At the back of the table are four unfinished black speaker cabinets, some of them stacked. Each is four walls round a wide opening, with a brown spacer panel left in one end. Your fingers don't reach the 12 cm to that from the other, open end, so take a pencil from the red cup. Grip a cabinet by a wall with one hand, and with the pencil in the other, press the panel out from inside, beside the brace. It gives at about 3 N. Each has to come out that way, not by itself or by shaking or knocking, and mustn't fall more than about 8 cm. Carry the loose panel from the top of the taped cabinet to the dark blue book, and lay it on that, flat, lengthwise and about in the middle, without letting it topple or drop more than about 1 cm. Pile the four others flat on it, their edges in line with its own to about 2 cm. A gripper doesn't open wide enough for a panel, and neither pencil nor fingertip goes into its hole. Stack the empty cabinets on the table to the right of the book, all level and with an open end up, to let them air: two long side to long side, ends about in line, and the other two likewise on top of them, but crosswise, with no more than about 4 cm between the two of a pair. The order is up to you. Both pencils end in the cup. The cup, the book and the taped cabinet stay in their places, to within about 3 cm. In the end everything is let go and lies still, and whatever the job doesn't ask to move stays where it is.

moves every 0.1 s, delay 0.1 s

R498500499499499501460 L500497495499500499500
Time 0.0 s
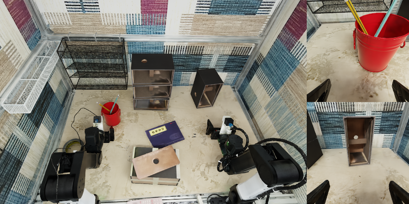C550 R590693379499505600600501501094 L438708377495541591600504504093

R497500499498498502460 L500495490497499499500
R493499496494495504462 L501487478494499498500
R489496495492492507481 L500482466491498496500
R490496496493493507490 L500489469490498496500
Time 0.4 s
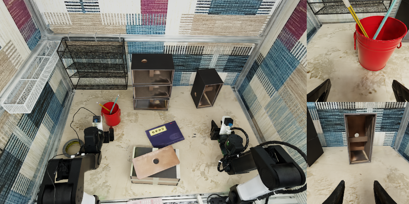C550 R588692377496508600600502504037 L438702373495541591600504504094

R488503497490491508500 L503498464485498495500
R487508497487490509500 L505506460480497494500
R486503496487490510500 L507498458480497494500
R483498495487489511500 L513487461481496494500
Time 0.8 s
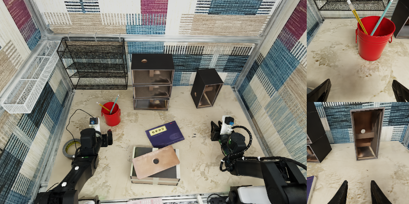C550 R586692376487516598599510512037 L439698363495551586600500506093

R482500494486488512500 L519488461480496493500
R483503494486489511500 L520495461478496494500
R483504493485489511500 L521498461477494494500
R483502493485488511500 L524498463477493495500
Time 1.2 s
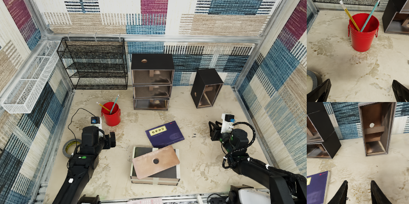C550 R581692374475526593596520520037 L448691354500563578600494505093

R483498493487488512500 L526494465478492495500
R483496492487488512500 L525492466479491495500
R482496491487488512500 L523493467478490496500
R482494491487488512500 L524494467478489497500
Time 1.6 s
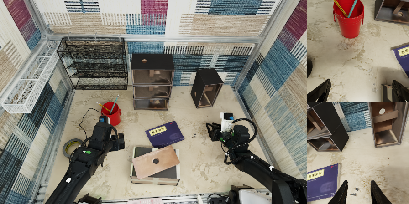C550 R577693372462536585590534526037 L462686346505577563599487508094

R486493493492491509500 L512498474484490499500
R486493493492491509500 L511497474484490499500
R485493492491491510500 L513495473483490499500
R485489493490490511500 L522488473482491498500
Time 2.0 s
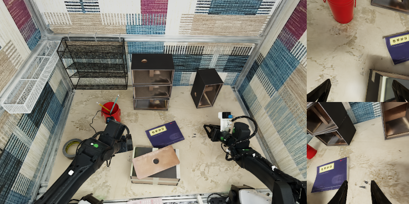C550 R574693370453541579586542529037 L469685340505585553598485514094

R483489493489488512500 L527490470481492497500
R482492491487487512500 L525495466479491496500
R482495490487488511500 L520500467480492497500
R481495488486487512500 L521506466479492496500
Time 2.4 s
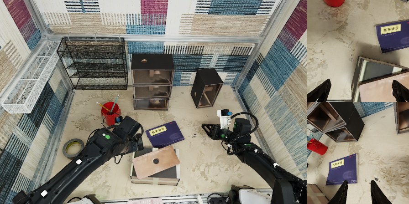C550 R570691369442543569578553532037 L481681334509592539596482519094

R480494488485487513500 L523509464477492496500
R483494490487489512500 L519509469480493496500
R483494487487488512500 L520513469480493496500
R482495484486487513500 L520516468479493495500
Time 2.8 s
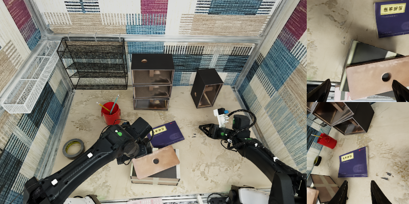C550 R566691366431545557569564533037 L489684326513596523594481527094

R484494487488488511500 L518515471481495496500
R482495482486487512500 L509510479486496498500
R480495477485486514500 L501505486491497500500
R477497470484484515500 L497503489494498501500
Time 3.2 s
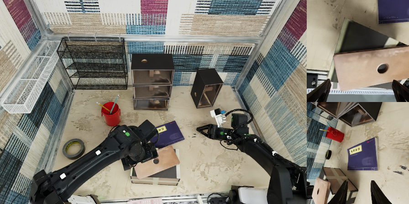C550 R561692361420544541557577528037 L495687321518598511592479533094

R475498466483483516500 L496503491495498502500
R474498463483482517500 L495503492496499503500
R473498461483481517500 L494503492496499503500
R475497462484482517500 L495503493497500503500
